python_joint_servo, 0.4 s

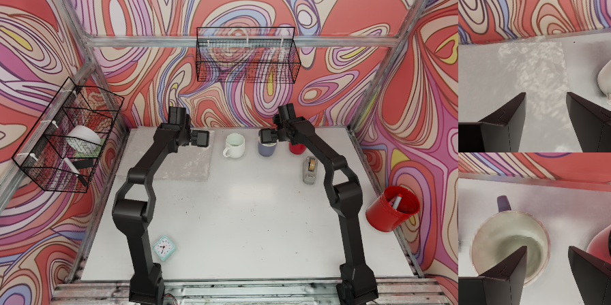R joints 17 135 122 -38 7 8, 589 -146 117, 64 7 -77, 11 -99 0, 35. L joints -8 111 93 -26 0 -1, 533 228 173, 71 -10 -70, -13 -99 1, 35. Camera -133 68 865, 64 0 -76, 0 -100 0
right.servo_j([0.294, 2.351, 2.126, -0.655, 0.115, 0.140])
right.gripper.move(0.035)
left.servo_j([-0.146, 1.934, 1.626, -0.459, -0.002, -0.011])
left.gripper.move(0.035)

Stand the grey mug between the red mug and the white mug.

right.servo_j([0.339, 1.953, 1.711, -0.645, 0.153, 0.181])
right.gripper.move(0.060)
